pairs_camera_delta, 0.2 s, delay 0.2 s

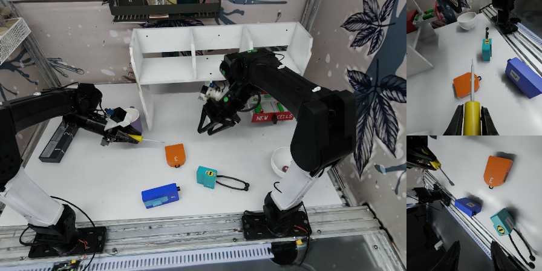R 9 -16 672, -61 66 43, 66 13 74, 37. L -212 7 722, 86 36 36, -16 86 -49, 19. Camera 712, -1 -65 -76

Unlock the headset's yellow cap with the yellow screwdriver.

R: position x=-45 y=-28 z=-17 rotation rx=+14.2 ry=-22.5 rz=+4.1 grip=-1 | L: position x=+37 y=-28 z=-39 rotation rx=+4.9 ry=+0.8 rz=+4.7 grip=-19
